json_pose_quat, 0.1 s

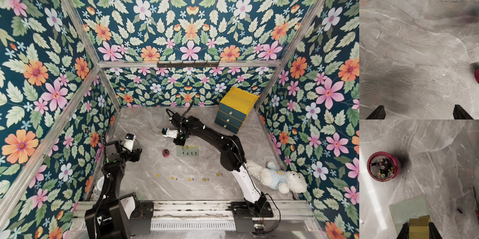R 355 82 93, 9 28 -96, 97 -25 2, 19. L 295 329 125, 73 -20 -66, -26 -97 1, 70. Camera -113 62 906, 63 0 -78, 0 -100 -1
{"right": {"position": [0.355, 0.082, 0.093], "rotation": [0.083, -0.783, -0.605, -0.120], "gripper": 0.019}, "left": {"position": [0.295, 0.329, 0.125], "rotation": [0.059, 0.902, -0.116, 0.411], "gripper": 0.070}}

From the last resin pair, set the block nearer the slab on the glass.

{"right": {"position": [0.359, 0.078, 0.074], "rotation": [0.116, -0.713, -0.681, -0.116], "gripper": 0.000}}
